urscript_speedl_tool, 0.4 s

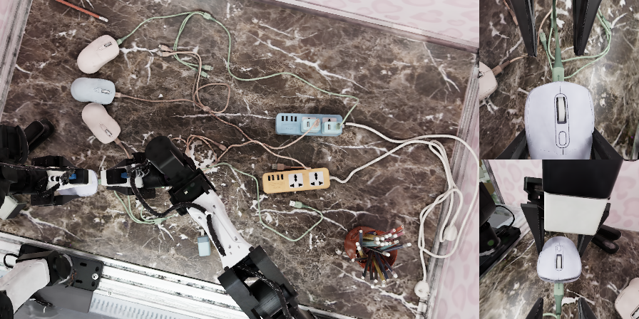R -274 1063 0, -93 35 -9, -9 1 100, 35. L -362 1075 -9, 50 86 -7, 5 -11 -99, 58. Camera 1169, 1 100 4, 100 -1 0

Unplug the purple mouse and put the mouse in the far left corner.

speedl(in_tool([0.000, 0.001, 0.024, 0.00, 0.00, 0.00]), a=5) # right
rq_move(163) # right
speedl(in_tool([0.000, 0.000, 0.000, 0.00, 0.00, 0.00]), a=5) # left
rq_move(207) # left
